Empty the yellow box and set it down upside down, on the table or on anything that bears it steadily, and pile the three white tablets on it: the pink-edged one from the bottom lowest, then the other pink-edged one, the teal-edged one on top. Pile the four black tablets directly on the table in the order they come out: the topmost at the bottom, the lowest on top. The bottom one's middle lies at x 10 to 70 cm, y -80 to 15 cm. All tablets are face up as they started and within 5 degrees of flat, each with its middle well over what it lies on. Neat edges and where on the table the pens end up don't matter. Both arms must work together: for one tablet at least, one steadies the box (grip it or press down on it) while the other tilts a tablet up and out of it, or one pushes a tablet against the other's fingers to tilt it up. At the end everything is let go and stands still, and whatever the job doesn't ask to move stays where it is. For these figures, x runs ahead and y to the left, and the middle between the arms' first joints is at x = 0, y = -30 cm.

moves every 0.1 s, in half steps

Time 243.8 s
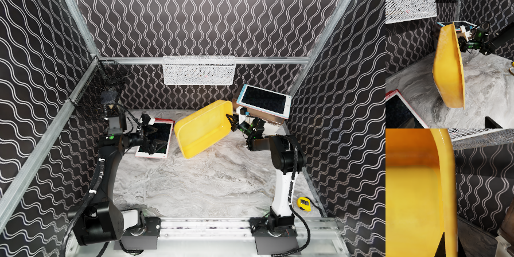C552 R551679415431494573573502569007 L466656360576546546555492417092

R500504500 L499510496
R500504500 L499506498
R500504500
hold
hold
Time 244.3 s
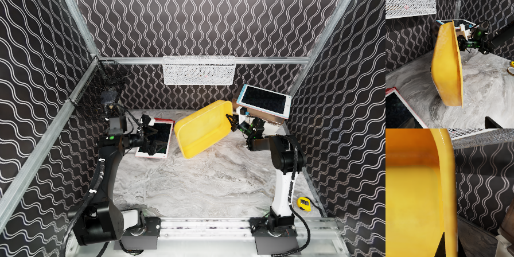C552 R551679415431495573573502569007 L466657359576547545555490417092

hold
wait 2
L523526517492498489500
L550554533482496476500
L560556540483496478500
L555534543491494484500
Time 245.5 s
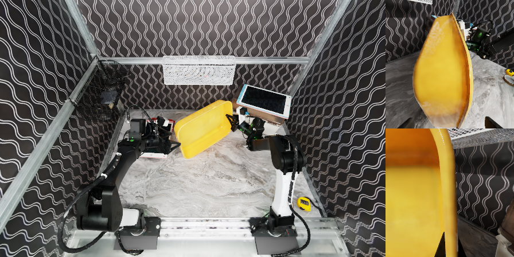C552 R551679415431495573573502569007 L481669365581543539552477418092

L514508532503492500500
L507510540503492500500
L502512546503492500500
L509512546503492500500
L520504543506494501500
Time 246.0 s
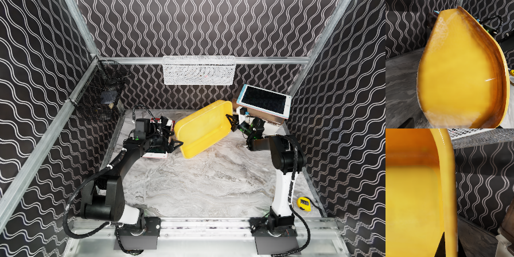C552 R551679415431495573573502569007 L484674370581544539553475419092

L530496540507494500500
L532492539510494500500
L529488538510492500500
L524486535510490500500
L516482528509490498500
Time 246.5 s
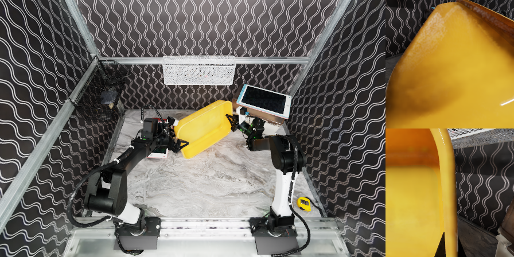C552 R551679415431495573573502569007 L491677372581544538552475418092

L508478524509490498500
L502480519507492500482
L500482513506492501482
L498482511504494499460
L499480508506496498460
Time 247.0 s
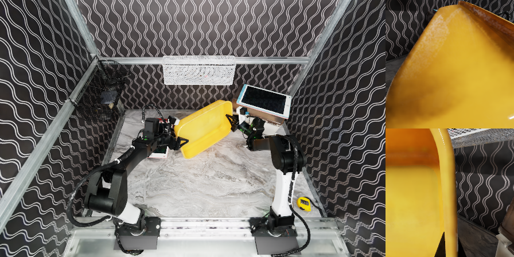C552 R551679415431496572572503569007 L491677373580544541554477419071

L499480506503496498460
L498480507503496498460
L499480506503496498460
L499480506
L499480506
L498480504
L498480504
L499482506
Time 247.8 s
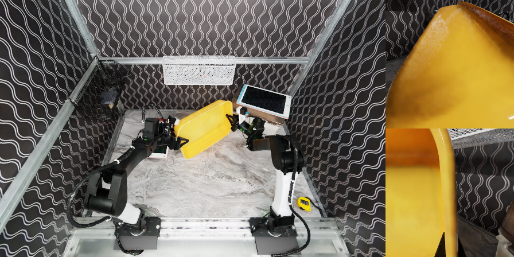C552 R551679415431495572572503569007 L491676373580544541554477419071

L499484506
R500504500 L501488504
R500504500 L501490504
R500504500 L501490504
R501504502 L501490504
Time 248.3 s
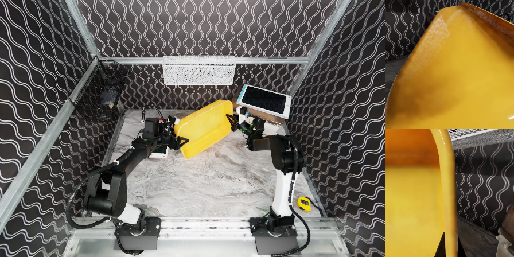C552 R551678415431495572572503569007 L491676373580544542555477420071

R501504502 L501492504
R500504500 L502492503
R500506500 L501494502
R500506500 L501494502
R500506500 L501494502
R500506500 L501496502
R500506500 L501496502
R500506500 L501496502
R500506500
R500506500
R500506500
R499506498500498497530
R499506498500498497530
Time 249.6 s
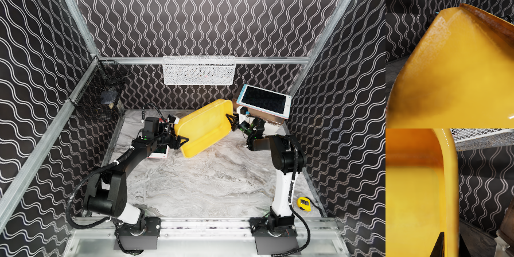C552 R551677415432493573573500568025 L491675374580543542556476420071

R499508498497498500522
R497514500491498502500 L500500500506504501490
R497516500490498503500 L500500500507504502490
R497516500490498503500 L500502500507504502490
R498516501490498503500 L500502500507504502490
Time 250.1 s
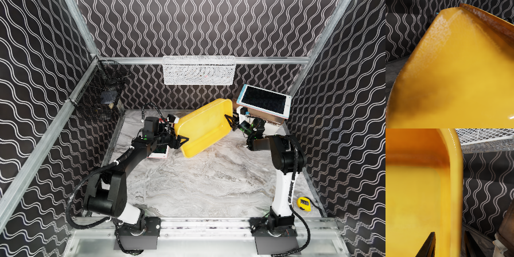C552 R551677415432493573573498568036 L491674374580543542555476420071

R500514500491498502500 L500502500504504502490
R520514477492500503500
R543514455 L500504497
R560508434 L500504497
R571476428508500501500 L502504499
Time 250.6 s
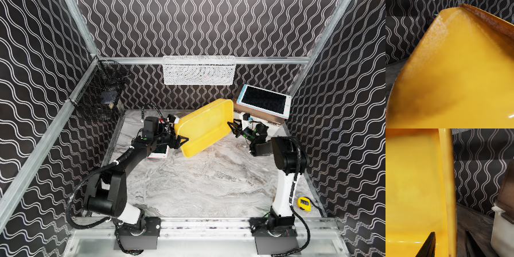C552 R557687408432501574573507567036 L491674374580542542554478419071

R580446447513502498500 L502504499
R585438463511502492500 L500504500
R589446472506504488500 L500504500
R591466471496504485500 L500504500
R581484464489504486500 L500504500
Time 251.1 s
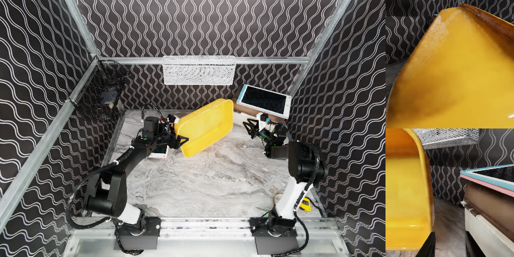C552 R577678402437502578578503563036 L491674374580542542554478419071

R573494460486504488500 L500504500
R560498457484504489500 L502498496509500508490
R554498459484506489500 L502492493516502515490
R539498463483506490500 L503482490532504529490
R530498467483508490500 L503470488543504537490
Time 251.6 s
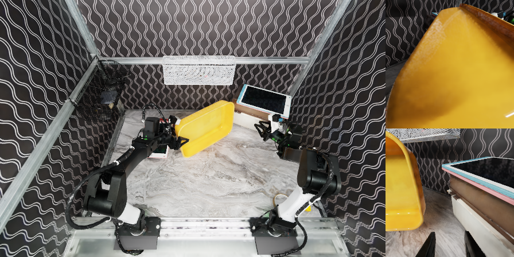C552 R590676395443513581582505557036 L492675373578545543553486417071

R518500471481510492500 L503458488554506545490
R513504475480512490500 L501452492559508545490
R511508479479516489500 L500460497562508546490
R511508479478518487500 L500472500562506546490
R507508480476518485500 L501484502562508546490
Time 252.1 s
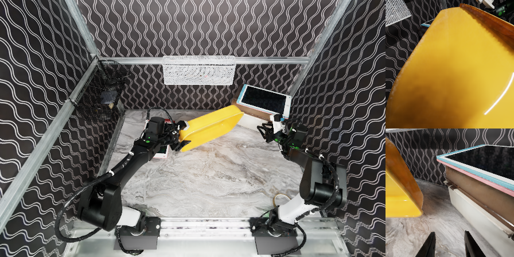C552 R593676391450526582586509550036 L495668371572548551543527414071

R506506478478518484500 L501492502562508546490
R500504477478516481500 L500502503563508543490
R496502475479516479500 L497510502564510542490
R498498471477514477500 L498512504566512538490
R500494470479514476500 L499508506569512535490
